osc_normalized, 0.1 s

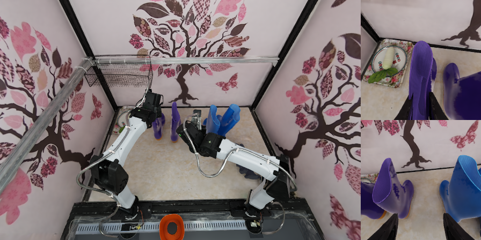R 329 -15 295, 91 -3 -41, -6 -100 -7, 61. L 451 210 285, 77 15 -62, 16 -99 -3, 23. Camera -123 60 882, 64 -1 -77, -2 -100 0

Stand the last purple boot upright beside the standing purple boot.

[0.000, 0.000, 0.000, 0.000, 0.000, 0.000, -0.30, 0.014, 0.039, -0.068, 0.037, 0.046, 0.021, 1.00]
